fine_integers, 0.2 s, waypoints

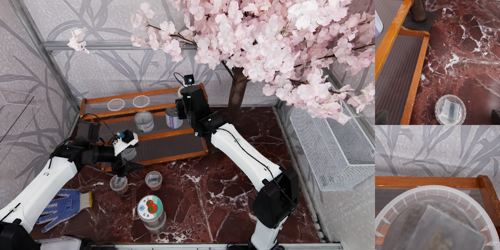R 468 -62 324, 89 16 -42, 19 -98 2, 58. L 293 125 219, 27 -79 -55, -95 -32 0, 93. Camera -112 -58 887, 63 0 -77, -1 -100 0
46811,-6203,32413,-25677,-2630,-16386,5776,29282,12514,21941,19213,-13715,10355,9320

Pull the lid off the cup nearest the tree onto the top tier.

40811,-6163,32413,-23833,-5056,-15924,5240,29482,12512,22141,19266,-13725,10422,9340
